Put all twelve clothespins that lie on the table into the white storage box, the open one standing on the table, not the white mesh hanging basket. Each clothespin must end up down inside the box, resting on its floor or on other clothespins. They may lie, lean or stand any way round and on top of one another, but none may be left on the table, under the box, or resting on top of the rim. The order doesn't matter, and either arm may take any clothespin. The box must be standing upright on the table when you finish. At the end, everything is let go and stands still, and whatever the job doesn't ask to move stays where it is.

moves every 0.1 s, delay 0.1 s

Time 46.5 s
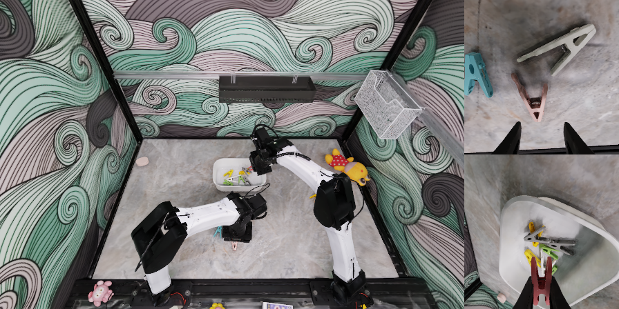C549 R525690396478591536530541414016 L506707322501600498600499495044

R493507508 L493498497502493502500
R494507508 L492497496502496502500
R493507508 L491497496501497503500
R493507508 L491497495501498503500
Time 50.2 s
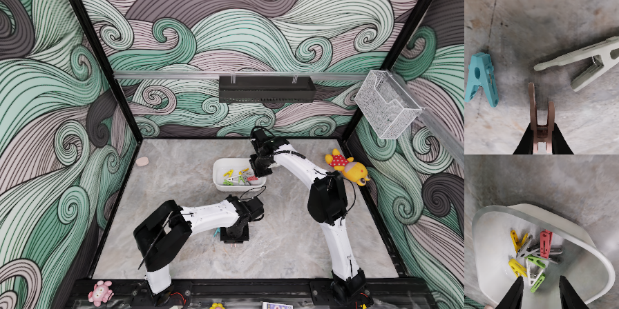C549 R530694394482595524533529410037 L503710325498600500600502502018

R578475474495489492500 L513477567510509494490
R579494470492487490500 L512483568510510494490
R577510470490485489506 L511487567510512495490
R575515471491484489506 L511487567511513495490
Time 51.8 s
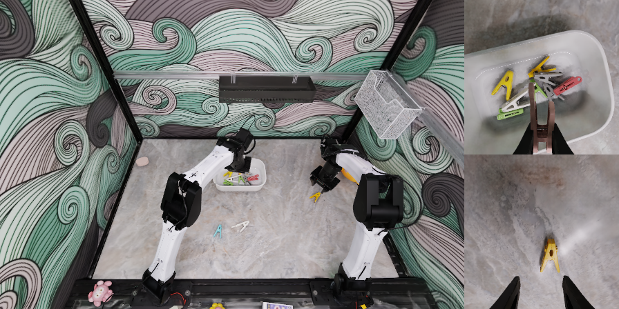C549 R597704377498600502564503423044 L511690393518593533597490476018

R505509489495499498500 L506506507500502498490
R505509489495499499500 L506505507
R504508490496499499500 L505505506
R502506492497499499500 L503502504
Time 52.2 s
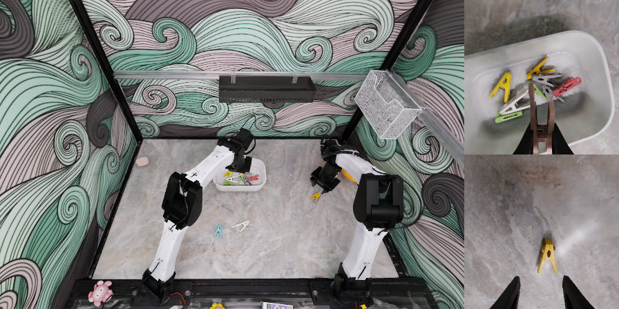C549 R597705376499600501565501424044 L512691394518593533596490475018

R502504495 L502499504
R502501499 L502498504
L502498503
L501498502
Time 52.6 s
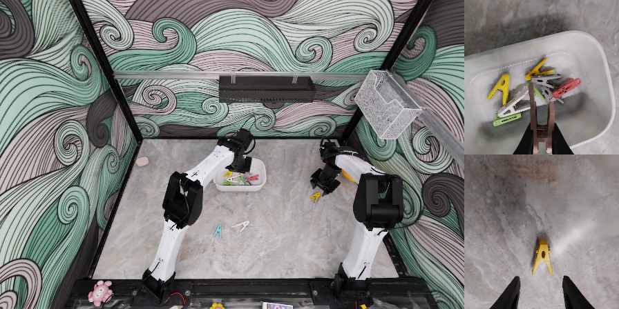C549 R598706374500600498566499425044 L512692394520593532596489474018

hold
hold
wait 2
R500511505503502500500 L503508504502500499490
R501523510505505500500 L505514509503500498490
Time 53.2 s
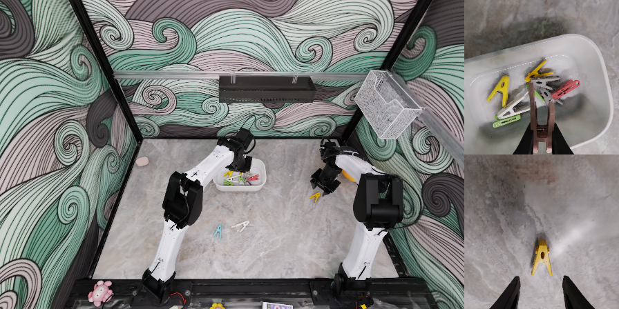C549 R598706374500600498566499424044 L513692395520592533596489474018

R501530507504505500500 L502533503499500501490
R501530505502504500500 L496552494494500504490
R501524502501503500500 L494556490491500506490
R500518501500502500500 L494549491492500505490
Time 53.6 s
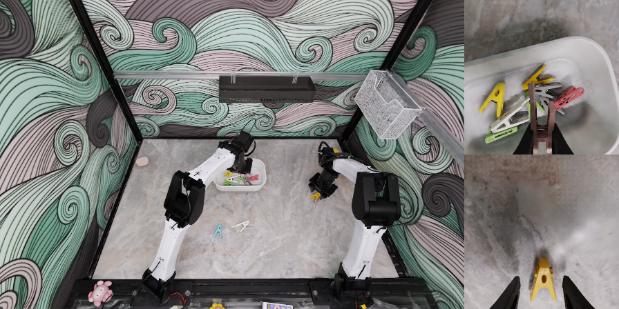C549 R598715375500600499564499423044 L513699396520592533596488474018

R500513494498502500500 L496532494495500503490
R500515488495502501500 L497520495497500502490
R500510491496502501492 L496514494497500502514
R500505493497502500492 L495513492496500503500
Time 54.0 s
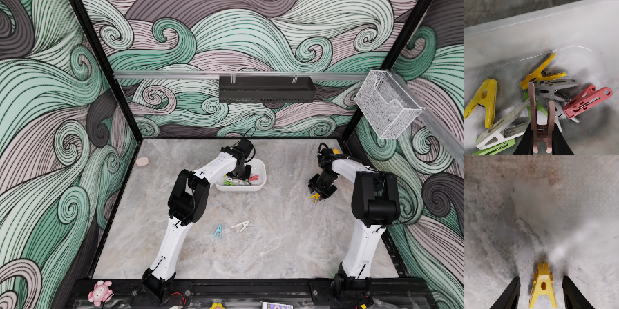C549 R598716375499600499564500423042 L513708395518594529596490474018

R500503494497502500482 L492513487494500504519
R500502495498502500486 L489512483492500505508
R500501491496502500469 L488503481492500506500
R500500486494502500476 L488493480491500506500
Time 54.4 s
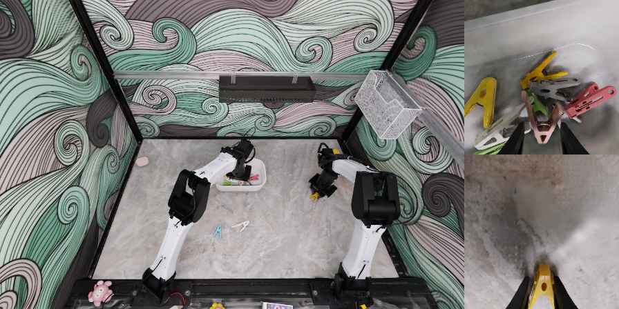C549 R598716375499600499564500423021 L512709394517595528596490475037

R495493488494502501483 L488474480493500505500
R489487492496502502485 L489456481496500503500
R474478500500496503485 L487445472
R461470512505491505485 L485435464499500501500
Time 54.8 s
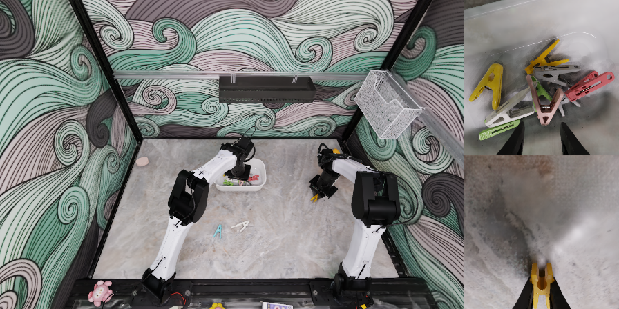C549 R598715373499600495564497423016 L510705391513597522597492475037

R439463523512481506490 L482439450500499500500
R424458530516473507490 L478451439498499501500
R417458529519466506490 L475480427493499503505
R416457530521462505490 L477500426491498505505
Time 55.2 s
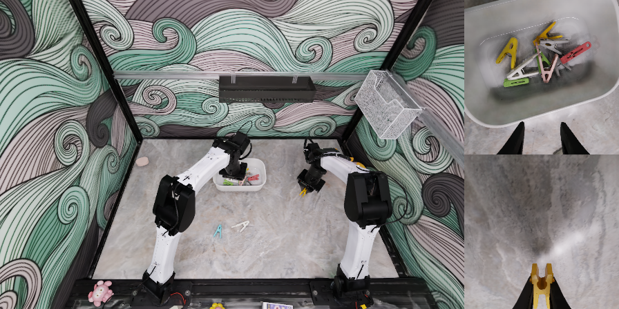C549 R581709378497600502578504437016 L505688379514596523596492475038

R418459526521460503490 L476516427490497506505
R418460526522458502490 L477520431491497505500
R418464525521458501490 L477522435492497504500
R418470524520459499490 L477524437493496504500
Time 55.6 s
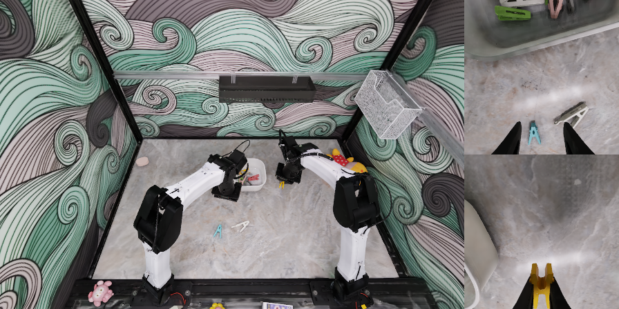C549 R555700385490598517596514476016 L497695356507599511597496475044

R424480519517463497490 L479525444493496504500
R431487514514466496490 L482526451493496504500
R444488513512474498490 L485520464494497504500
R454485515511482500490 L486515471495497504500
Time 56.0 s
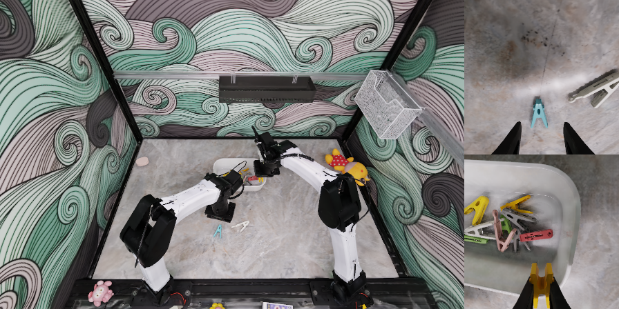C549 R531695390483595527598513516016 L491704340501600502597499477044

R472487511507490501490 L491506480497497502500
R485489507505494501490 L493500485
R494493503502497501490 L495497489
R495495501 L495496489
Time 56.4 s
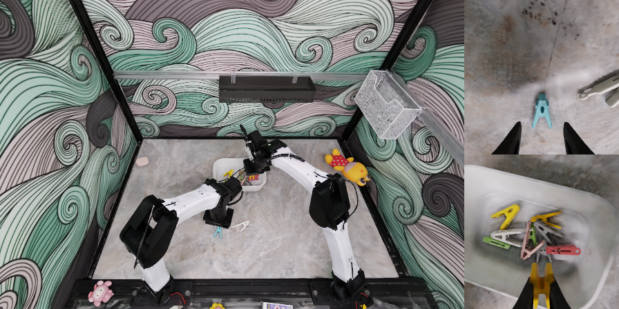C549 R522693392480593531595511528016 L489708337499600499598500479044

R495494502 L495497488
R494494502 L494497488
R495494502 L495497490
R495496501 L496498492
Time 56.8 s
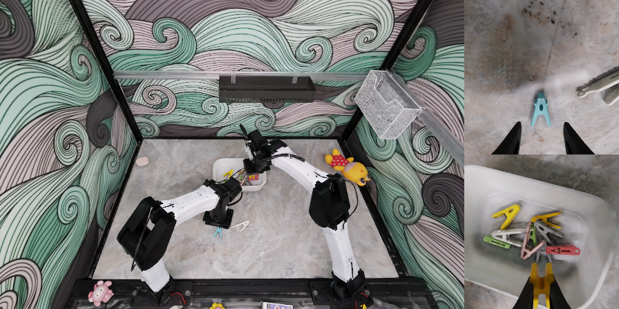C549 R522692393480593531595511529016 L489707336500600500598500479044

R497498501 L496500494
R497499500 L497501496
L498500498
hold
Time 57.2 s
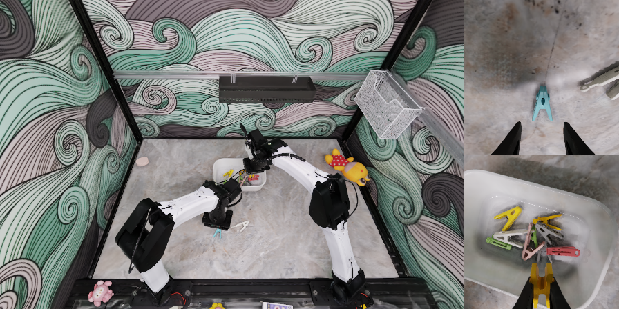C549 R522691393480593532595511529016 L488707334499600499598501480044

hold
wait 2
R497506504502500501490 L505512505503501498500
R495512508 L510524510505502496500
R498529503499500499490 L508530508504502497500
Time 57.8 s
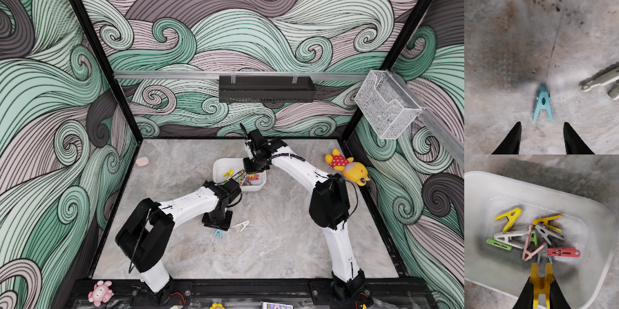C549 R521691394479592533595512529016 L488708334499600499598500480044

R502545496494500496490 L506531506502502499500
R504547493493500495490 L504527504
R503540494494500496490 L502523501499501501500
R502526496496500497490 L499517498498501502500
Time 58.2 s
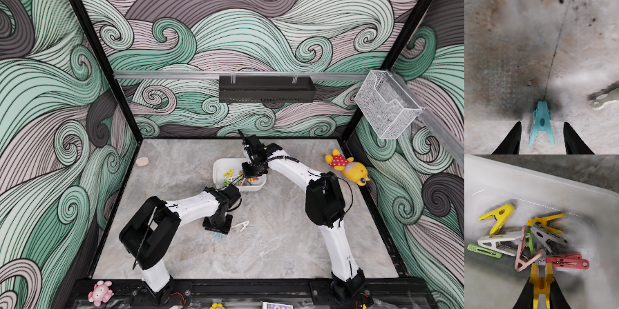C549 R521702394481594529595510528016 L488715334500600501598500480044

R501516497 L496514495496501503500
R502511495498500499514 L497509497497501503492
R503509493498500498500 L499504499498501502492
R506509489496500497521 L500502500499501501482
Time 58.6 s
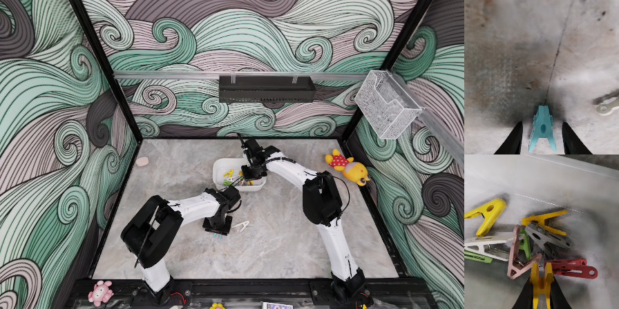C549 R521706394483595527595510528022 L488716334500600500598500479039

R508507486494500496510 L500501501499501501486
R508499484493500496505 L497501497497501503470
R509490483493500495500 L494500494496501504476
R506473484496500497500 L495493499497501504485
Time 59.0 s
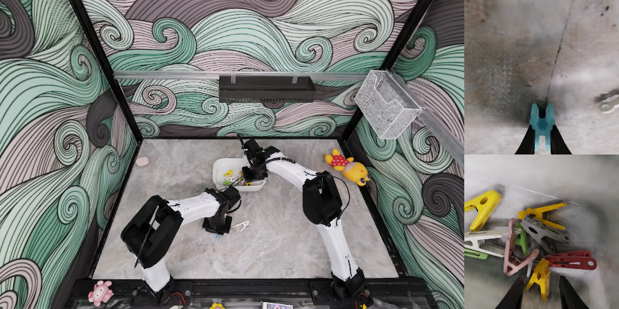C549 R522707392484596525596509528037 L488716333499600499598500479015

R503458484 L497487505498501503485
R505451473498506501500 L500477523502506500485
R508442462498512503500 L501471539505511497490
R518449448495523503500 L494467561510520495490
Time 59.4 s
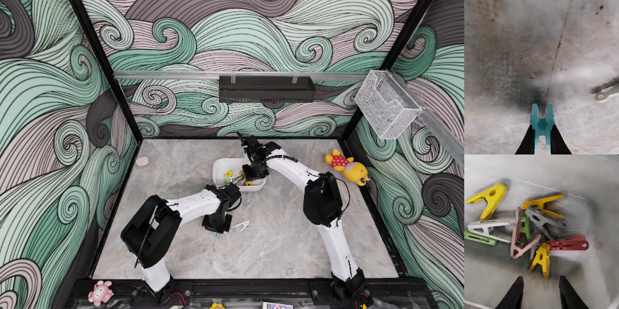C549 R523700388486597521596508526037 L487712335498600497597501478015

R528460438491531503500 L487467574513528495490
R524483430486539501505 L482470580515536498490
R516500427483545499505 L482475581516542501490
R493511432484548499505 L493481579516546505490
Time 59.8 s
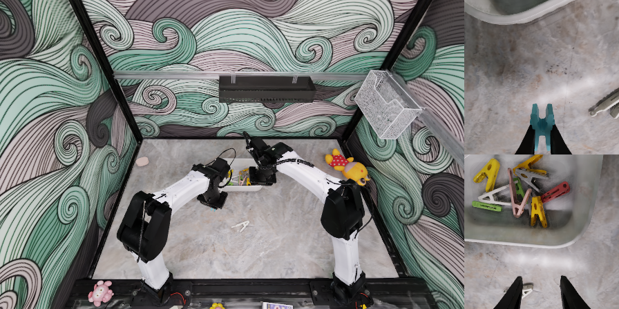C549 R527689371488598517599513499040 L484699357507599512591499458015

R477514438485551500500 L504484578517547507490
R469516447488553501500 L521487578517547508490
R469522453489554500500 L531489576517545508490
R482533459488551497500 L533492574517540508490
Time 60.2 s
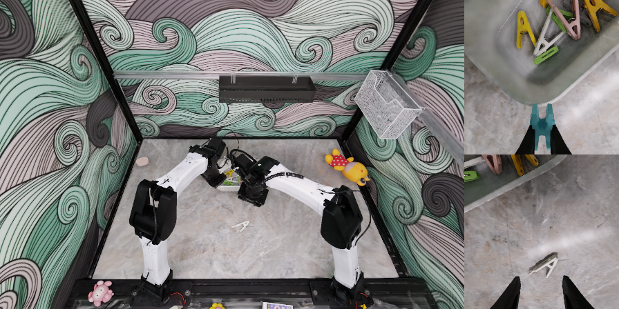C549 R517693353491599508590512457043 L486692381511596525566511426015

R493540465488547494500 L530495570517536508490
R506535474490537493505 L520503555513527508490
R512526481493528492505 L512510543510520507490
R513515489496519494500 L504512525505513506490
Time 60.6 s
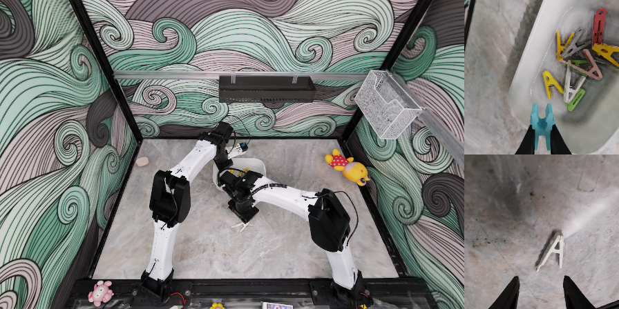C549 R511703343495600502570505428045 L494689400516592535542526413015

R512508492497512495500 L501511517503508504490
R512506494498507495500 L501507512503505502490
R512506493498504495500 L501506512503503501490
R512506493498503495500 L501506511503502501490
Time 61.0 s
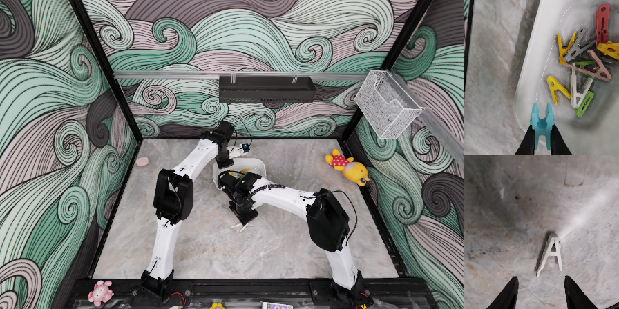C549 R512705342496600501559503419047 L495690403516592536532530410015

R513506493497503495500 L501506511
R511504495498502495500 L501506511
R508501496499501496500 L501505509
R506500497499500497500 L500501507
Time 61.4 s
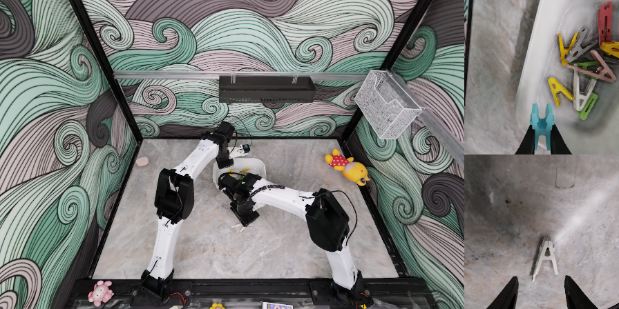C549 R513706341498600499557500418047 L496692404515592536530531410015

R505500499 L499498505
R504500500 L499497503
L499499501
hold
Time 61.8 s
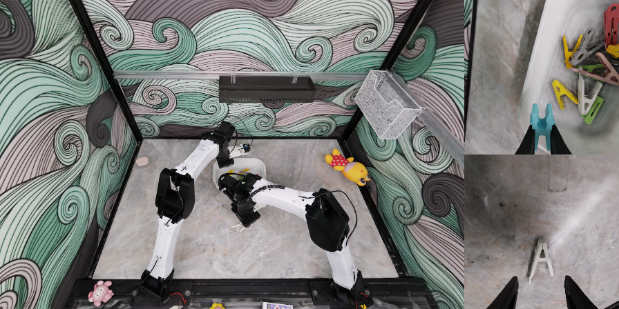C549 R514706340500600498557498418047 L496692406516591538529532410015

hold
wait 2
R496512503502502502500 L500505505501500499490
R492524506503504504500 L502510511503500498490
R492529506503504504500 L499525509501500499490
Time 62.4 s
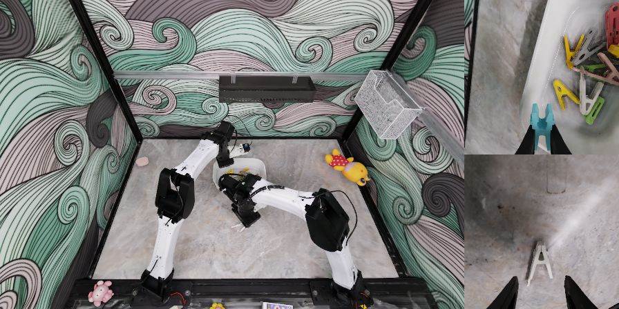C549 R515708340501600498557498418047 L496692407516591539530533411015

R491528507503503504500 L497541503497500501490
R493523506502502503500 L496547495494500503490
R495519504501502502500 L497543493494501503490
R500514500500502500500 L498530494496501502490
